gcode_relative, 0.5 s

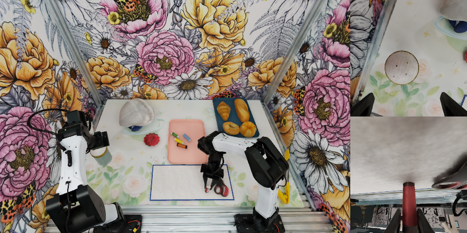R 144 -97 52, -59 18 -78, -29 -96 1, 23. L 285 420 195, 38 13 -92, 34 -94 0, 92. Camera -131 53 886, 65 0 -76, 0 -100 -1

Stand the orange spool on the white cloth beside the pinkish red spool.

T1 G91 G1 X30.0 Y-9.4 Z16.2 A-0.5 B-1.6 C0.6 S33.8
T2 G91 G1 X0.0 Y0.0 Z0.0 A0.0 B0.0 C0.0 S93.0
